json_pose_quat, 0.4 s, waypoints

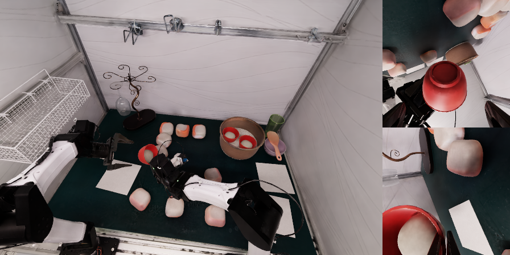R 309 118 143, 68 55 -49, -39 -29 -87, 8. L 305 222 195, 34 -78 -52, 91 13 40, 94. Camera -91 -58 804, 69 4 -72, 10 -99 4
{"right": {"position": [0.309, 0.118, 0.143], "rotation": [0.460, -0.775, 0.378, -0.214], "gripper": 0.008}, "left": {"position": [0.305, 0.222, 0.195], "rotation": [0.463, 0.640, 0.592, -0.161], "gripper": 0.094}}

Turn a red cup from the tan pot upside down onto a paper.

{"right": {"position": [0.309, 0.118, 0.144], "rotation": [0.460, -0.774, 0.378, -0.214], "gripper": 0.000}, "left": {"position": [0.317, 0.198, 0.177], "rotation": [0.460, 0.642, 0.591, -0.165]}}
